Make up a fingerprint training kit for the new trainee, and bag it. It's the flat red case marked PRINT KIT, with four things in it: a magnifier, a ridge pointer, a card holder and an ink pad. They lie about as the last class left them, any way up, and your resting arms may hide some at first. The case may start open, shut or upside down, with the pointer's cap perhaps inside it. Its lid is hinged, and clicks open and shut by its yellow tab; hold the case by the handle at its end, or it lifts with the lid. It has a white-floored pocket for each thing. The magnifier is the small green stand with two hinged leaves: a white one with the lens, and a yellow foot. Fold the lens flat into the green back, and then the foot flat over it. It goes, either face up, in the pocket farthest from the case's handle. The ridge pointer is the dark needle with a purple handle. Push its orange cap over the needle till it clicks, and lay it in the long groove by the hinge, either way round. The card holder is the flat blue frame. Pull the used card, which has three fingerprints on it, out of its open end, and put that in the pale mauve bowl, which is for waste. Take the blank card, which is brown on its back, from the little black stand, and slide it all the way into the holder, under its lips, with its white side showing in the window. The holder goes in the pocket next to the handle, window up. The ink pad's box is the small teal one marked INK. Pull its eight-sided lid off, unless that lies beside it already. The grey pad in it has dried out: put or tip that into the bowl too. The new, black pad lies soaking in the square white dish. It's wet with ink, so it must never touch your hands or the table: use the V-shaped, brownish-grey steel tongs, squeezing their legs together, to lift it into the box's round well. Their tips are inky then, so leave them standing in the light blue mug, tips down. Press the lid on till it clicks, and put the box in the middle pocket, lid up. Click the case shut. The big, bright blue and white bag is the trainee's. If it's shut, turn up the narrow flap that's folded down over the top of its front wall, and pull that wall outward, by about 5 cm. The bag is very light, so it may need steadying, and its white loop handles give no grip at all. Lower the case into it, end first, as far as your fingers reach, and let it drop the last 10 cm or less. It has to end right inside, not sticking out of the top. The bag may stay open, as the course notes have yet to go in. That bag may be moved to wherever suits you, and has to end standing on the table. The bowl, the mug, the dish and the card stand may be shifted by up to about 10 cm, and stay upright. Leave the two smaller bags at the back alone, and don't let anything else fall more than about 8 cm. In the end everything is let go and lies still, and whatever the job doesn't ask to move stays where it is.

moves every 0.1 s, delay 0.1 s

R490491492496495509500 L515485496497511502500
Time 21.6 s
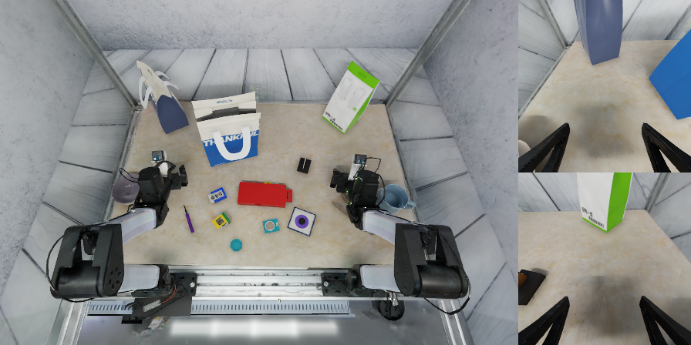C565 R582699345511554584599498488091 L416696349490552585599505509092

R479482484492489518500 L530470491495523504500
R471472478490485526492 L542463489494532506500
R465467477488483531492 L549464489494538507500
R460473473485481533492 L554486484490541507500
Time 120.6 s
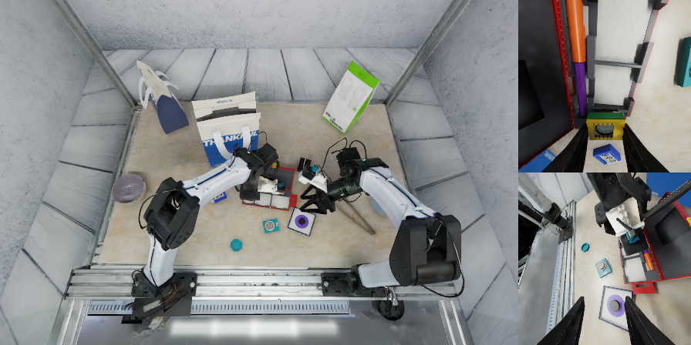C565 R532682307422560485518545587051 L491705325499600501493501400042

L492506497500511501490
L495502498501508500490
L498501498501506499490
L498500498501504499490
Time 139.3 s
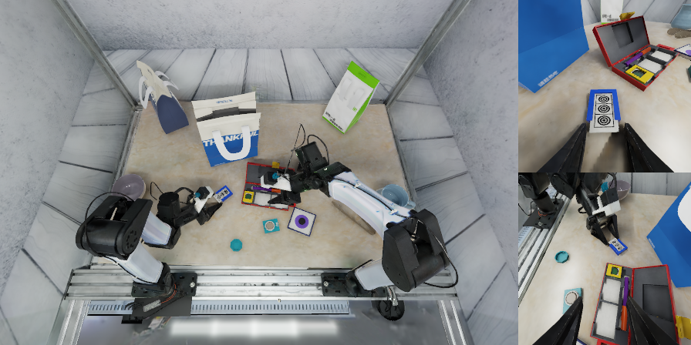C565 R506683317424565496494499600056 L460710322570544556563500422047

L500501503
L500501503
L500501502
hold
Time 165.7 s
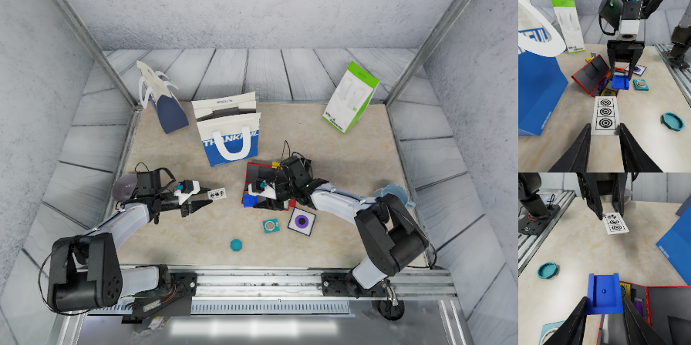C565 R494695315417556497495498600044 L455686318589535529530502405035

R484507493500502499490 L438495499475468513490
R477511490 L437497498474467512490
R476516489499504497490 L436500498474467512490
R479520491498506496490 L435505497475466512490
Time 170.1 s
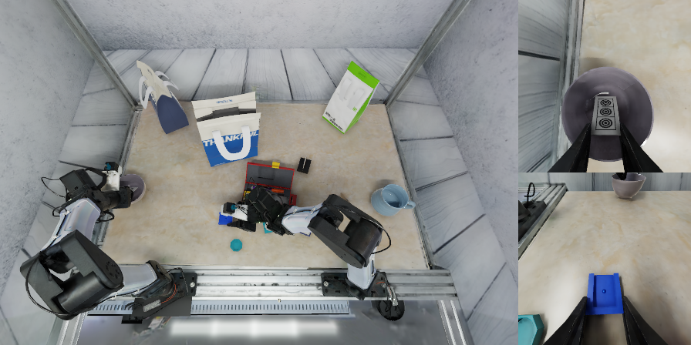C565 R471710303417556504504500600044 L380698324494588548600505505035

R501501499500500499514 L500499501501500500517
hold
L500498502
L500498501
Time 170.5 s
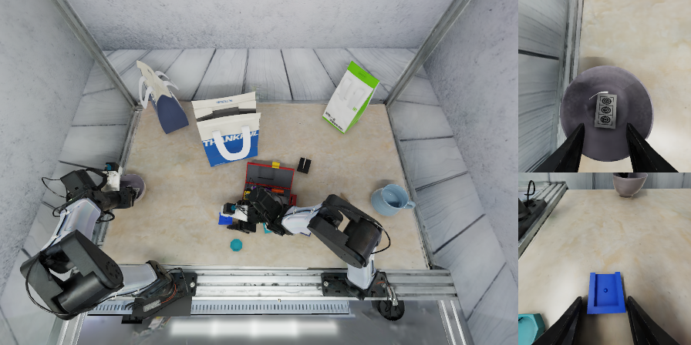C565 R471711303417556503504501600057 L380699324494588548600504505052

L500498501
L500498501
L499498502
L499498502
hold
R508494501 L499488501
R517488500 L499477500
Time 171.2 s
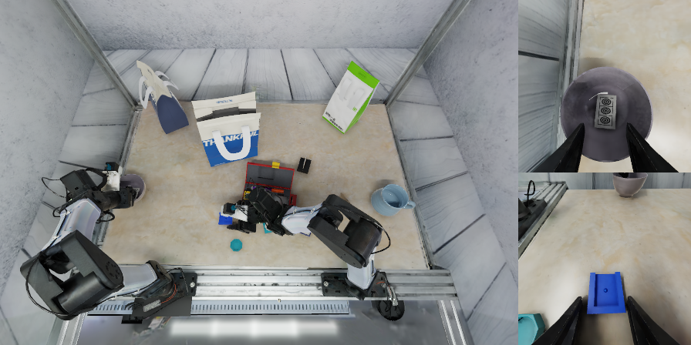C565 R471711303417556503504501600057 L381698324494587548600504505052

R525483500 L499467500
R527478501 L499460502
R515478504501499504500 L500461501
R504480503502497505500 L502465498497500498500
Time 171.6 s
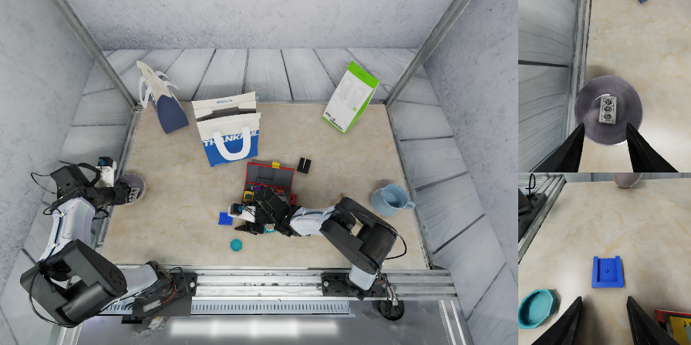C565 R479710302420560504507502600057 L380689325492586551600506505052

R503462507501497503500 L503478496497500497500
R509442513501498500500 L503488495497500497500
R512420521502500499500 L522484503494508498500
R513411525503500498500 L539472514492517500500
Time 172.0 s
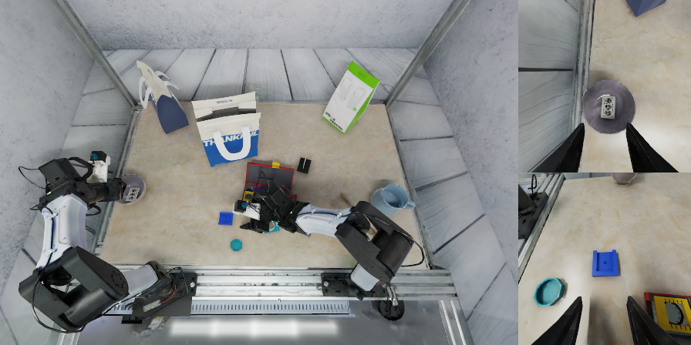C565 R484703304423564504508504600057 L380682325494587549600505504052

R522429523499500492500 L552459521491524502500
R532450521495501487500 L555460518488526503500
R543472525493502482500 L556470505484525503500
R550482528493503479500 L557475496482525504500
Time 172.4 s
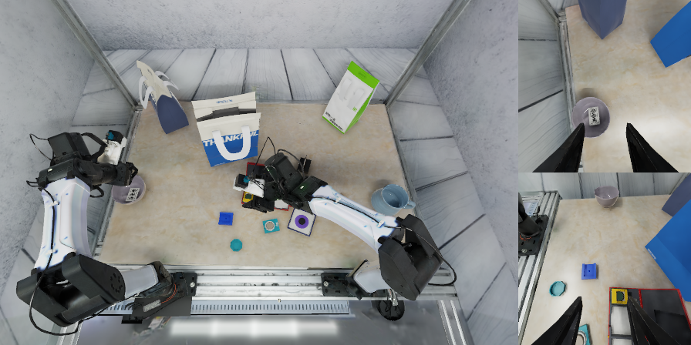C565 R489680314427568508512501599057 L397667334504587549597507479052

R555493534494504476500 L557475487482525505500
R558504538493504474500 L556473482482526507500
R561509539493504473496 L554477477483526508505
R561509540493504473500 L553483473483527509505
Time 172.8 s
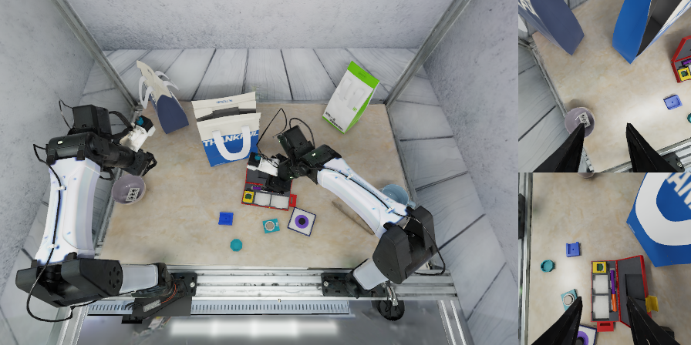C565 R505676327446583508520503598057 L418654335513591538587509451053

R561505541494504473500 L549504472483526509500
R561503542494504474500 L546520476484525510500
R561507541494505474500 L542541480485525511500
R561512539494505474500 L540555484487525512500
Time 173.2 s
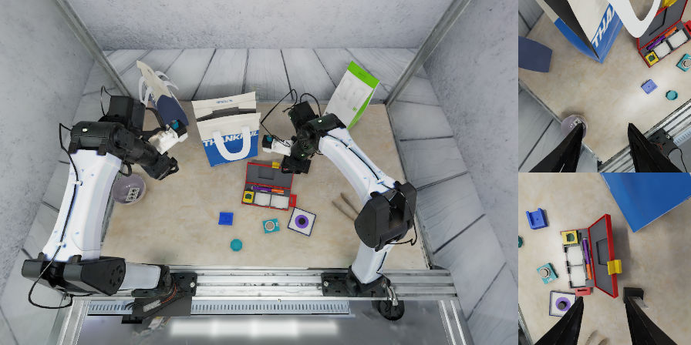C565 R523678343470595506528503596054 L437652329516595525568507427057

R558523536494505475500 L537562484489524512500
R556531534494505476500 L536561486493524511500
R540523521495503483500 L534558484496525510500
R524511511497501490500 L533557482497525510500
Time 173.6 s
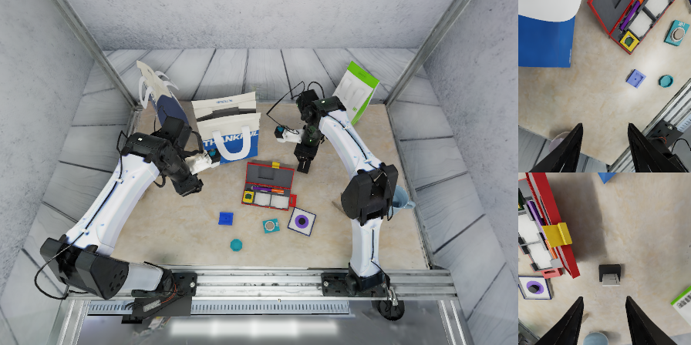C565 R540686355495600501535500594054 L451670320513599509545502411057

R510498503500499496500 L530557477498526510500
R502492503 L528556473498526510500
R500493504 L524557468499526511500
R499493504 L521556466499526511500
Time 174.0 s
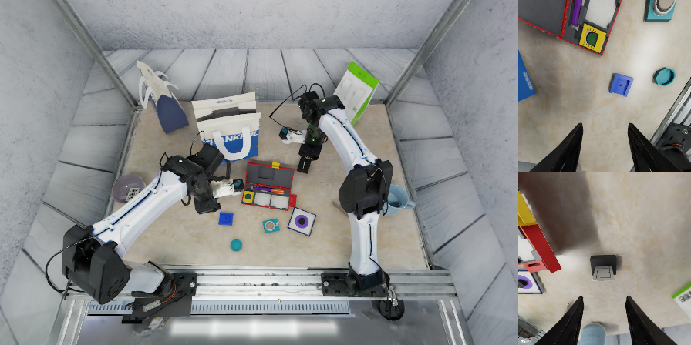C565 R545689356502600498536501593054 L462687310507600503518501402057

R499494504 L512539479500517508500
R499496503 L504522494501509506500
R499498501 L499508505502503504500
R499498501 L495505505501501504500
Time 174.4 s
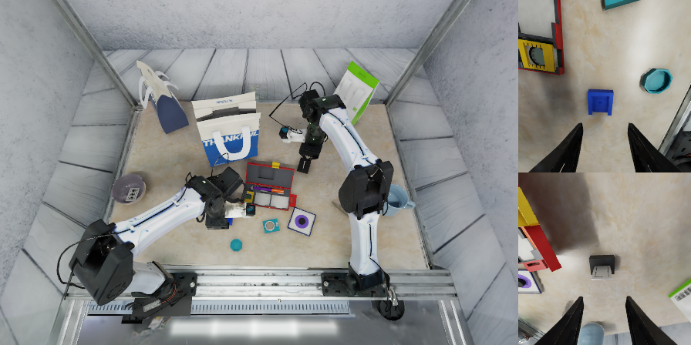C565 R545688357502600500535500594054 L468698302503600501500501400057

R499498501 L494505502499501505500
R499498501 L493505500498501505500
R498498501 L493505499498501505500
R498499500 L495502499499500503500
